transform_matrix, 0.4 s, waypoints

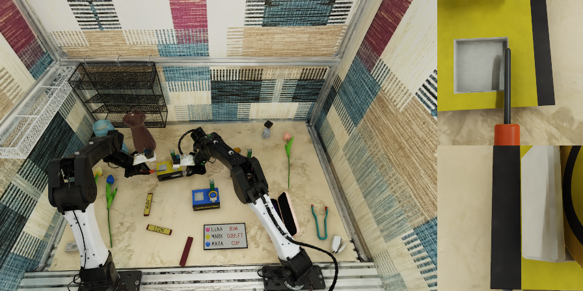R 423 71 15, -14 56 -81, 98 19 -4, 8. L 415 247 57, 7 -56 -82, -99 -15 2, 14. Camera -116 -60 887, 62 -1 -78, -3 -100 -1
right matrix: -0.136 0.980 -0.143 0.423 0.802 0.194 0.564 0.071 0.581 -0.038 -0.813 0.015; gripper: 0.008
left matrix: 0.139 -0.988 0.070 0.415 -0.813 -0.154 -0.562 0.247 0.566 0.021 -0.824 0.057; gripper: 0.014

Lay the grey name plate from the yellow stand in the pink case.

right matrix: -0.151 0.981 -0.123 0.428 0.776 0.194 0.600 0.077 0.612 -0.005 -0.791 0.030; gripper: 0.000
left matrix: 0.120 -0.988 0.096 0.421 -0.792 -0.154 -0.591 0.243 0.598 -0.005 -0.801 0.063; gripper: 0.008
